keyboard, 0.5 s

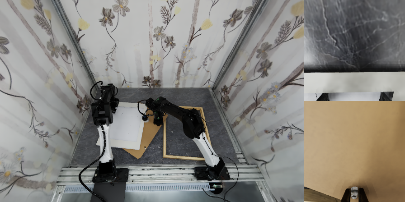R 61 840 469, 6 100 -6, 6 6 100, 8. L -303 866 624, 0 100 0, 12 0 99, 59. Camera 880, 1 77 64, 100 -1 0

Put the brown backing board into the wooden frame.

R> d3 x8 L> x1
